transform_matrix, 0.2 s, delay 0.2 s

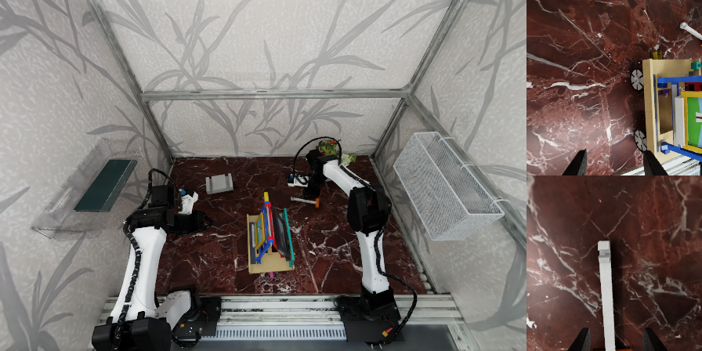R 453 -145 56, 8 20 -98, 97 -25 3, 38. L 226 258 207, 38 -42 -82, 0 -89 45, 41. Camera -119 46 888, 64 1 -77, 0 -100 -1
right matrix: 0.238 0.968 0.078 0.453 0.947 -0.249 0.203 -0.145 0.216 0.026 -0.976 0.056; gripper: 0.038
left matrix: 0.926 -0.003 0.379 0.226 0.170 -0.891 -0.422 0.258 0.338 0.455 -0.824 0.207; gripper: 0.041

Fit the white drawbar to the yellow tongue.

right matrix: 0.208 0.976 0.069 0.450 0.938 -0.219 0.269 -0.134 0.277 0.009 -0.961 0.064; gripper: 0.039
left matrix: 0.926 -0.001 0.377 0.226 0.170 -0.891 -0.421 0.258 0.337 0.454 -0.825 0.207; gripper: 0.042
